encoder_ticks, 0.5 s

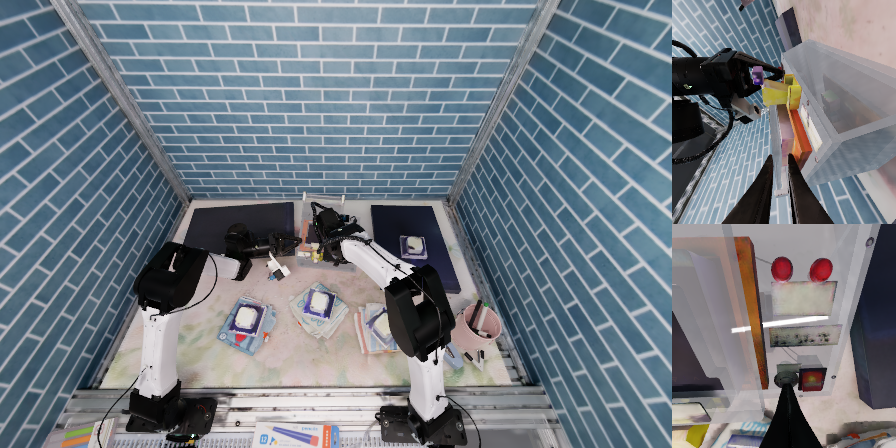R joints 31 117 93 -45 16 33, 429 -101 92, 43 -5 -90, -9 -100 1, 0. L joints -13 133 69 63 63 116, 463 43 113, 24 -97 -1, 39 11 -91, 16. Camera -30 -91 800, 64 1 -77, 3 -100 1
2400,3378,3106,1537,2228,2422,0,1900,3566,2828,2764,2766,3365,16

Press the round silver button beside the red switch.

2426,3347,3156,1419,2243,2455,0,1900,3566,2828,2764,2766,3365,15
